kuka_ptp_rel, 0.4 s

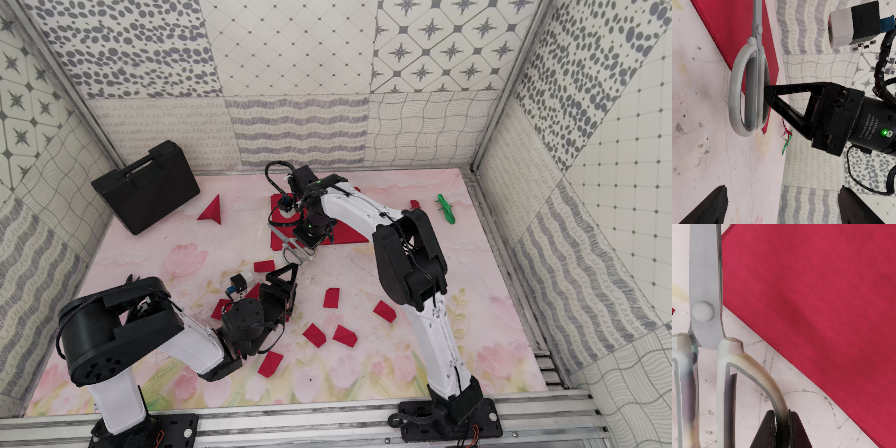R joints 33 129 110 -55 -3 -16, 418 -28 56, 18 19 -97, 75 -67 1, 9. L joints -56 107 24 73 -29 -91, 291 13 92, 88 -45 -17, 12 -12 99, 71. Camera -106 -68 794, 62 -3 -79, -5 -100 0

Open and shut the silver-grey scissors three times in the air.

R: PTP_REL {A1 0.26, A2 0.37, A3 -2.35, A4 2.63, A5 0.07, A6 0.38}
R: GRIP(0.0)
L: PTP_REL {A1 1.55, A2 -4.51, A3 -5.42, A4 1.07, A5 1.49, A6 0.15}
L: GRIP(71.5)
